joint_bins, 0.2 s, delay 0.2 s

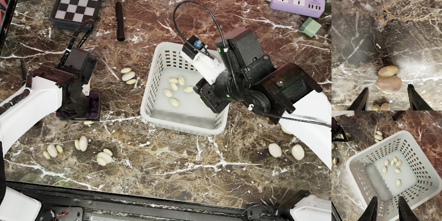R joints 35 79 72 -50 -8 -11, 280 -87 215, 37 42 -83, 74 -68 -1, 29. L joints -19 95 57 -48 -2 -19, 274 210 43, 7 1 -100, -2 -100 -1, 54. Camera -10 -7 883, 33 0 -94, -1 -100 -1

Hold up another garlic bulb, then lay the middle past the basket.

128 128 128 128 128 128 77 128 129 126 131 128 128 142
